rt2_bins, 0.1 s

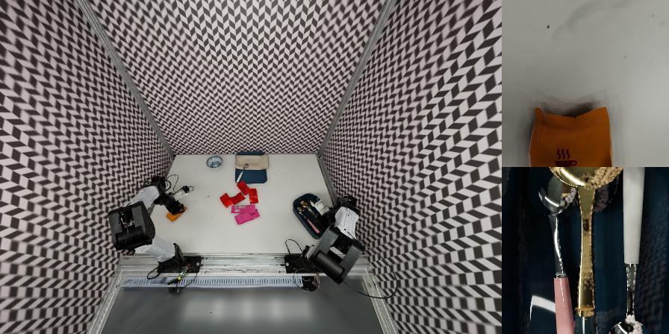R 198 -398 77, 30 19 -93, 50 -87 -2, 12. L 281 376 58, 14 -15 -98, -68 -73 1, 78. Camera -112 -53 899, 63 1 -78, 0 -100 -1

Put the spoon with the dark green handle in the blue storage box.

0 128 128 125 128 127 128 255 128 128 128 128 128 128 38
